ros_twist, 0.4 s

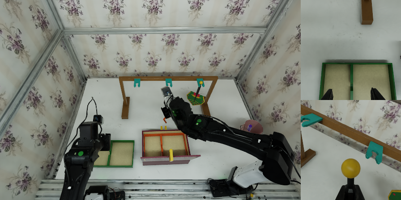R 367 -34 274, 94 17 -29, 25 -93 27, 12. L 239 282 179, 63 -6 -78, -10 -99 0, 46. Camera -109 95 891, 61 -6 -79, -10 -99 0

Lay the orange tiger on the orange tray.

right_twist: {linear: {x: -0.061, y: 0.028, z: -0.034}, angular: {x: -0.36, y: 0.45, z: 0.41}}
right_gripper: {position: 0.000}
left_twist: {linear: {x: 0.000, y: 0.000, z: 0.000}, angular: {x: 0.00, y: 0.00, z: 0.00}}
left_gripper: {position: 0.046}
